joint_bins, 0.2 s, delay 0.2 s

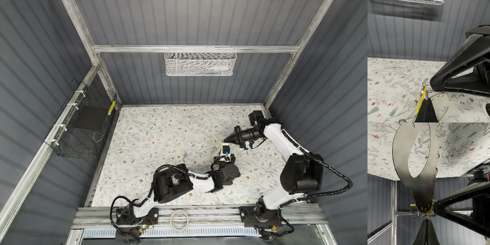R joints 2 95 77 -63 -57 103, 314 -152 191, 5 84 -54, -100 9 5, 2. L joints -74 124 73 49 -69 -8, 293 -134 169, 100 -8 -2, -8 -99 9, 2. Camera -104 78 900, 61 -1 -79, -2 -100 0

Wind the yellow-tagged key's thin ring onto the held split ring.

128 128 128 127 128 127 1 128 127 126 129 129 157 0
